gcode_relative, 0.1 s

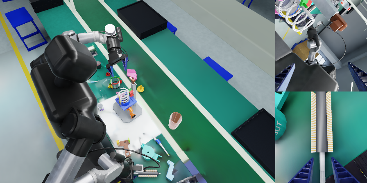R 107 -393 25, 42 -27 -87, -55 -83 -2, 35. L 311 101 355, -30 -90 -32, 64 -44 63, 102. Camera 26 -536 1228, 29 45 -84, 83 -55 0

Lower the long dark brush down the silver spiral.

T1 G91 G1 X0.9 Y-0.4 Z-1.9 A0.0 B0.0 C0.0 S33.9
T2 G91 G1 X0.0 Y0.0 Z0.0 A0.0 B0.0 C0.0 S103.1
